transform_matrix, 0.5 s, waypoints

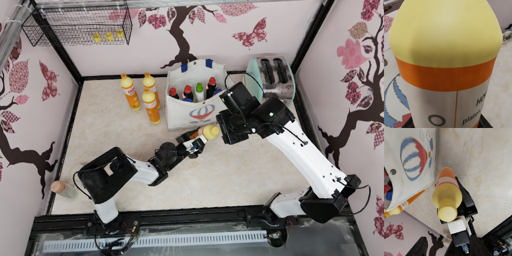R 233 -110 304, 36 32 -88, -85 -26 -45, 46. L 298 -50 149, 66 -75 -7, -67 -55 -50, 46. Camera -136 -8 962, 50 -1 -87, -4 -100 -2
right matrix: 0.372 -0.854 0.363 0.233 -0.912 -0.263 0.315 -0.110 -0.174 -0.448 -0.877 0.304; gripper: 0.046
left matrix: -0.336 -0.668 0.664 0.298 -0.378 -0.550 -0.745 -0.050 0.863 -0.501 -0.068 0.149; gripper: 0.046

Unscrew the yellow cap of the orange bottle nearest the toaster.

right matrix: 0.372 -0.853 0.366 0.253 -0.913 -0.263 0.313 -0.093 -0.171 -0.450 -0.877 0.263
left matrix: -0.336 -0.670 0.662 0.299 -0.379 -0.548 -0.746 -0.051 0.862 -0.501 -0.070 0.149; gripper: 0.002
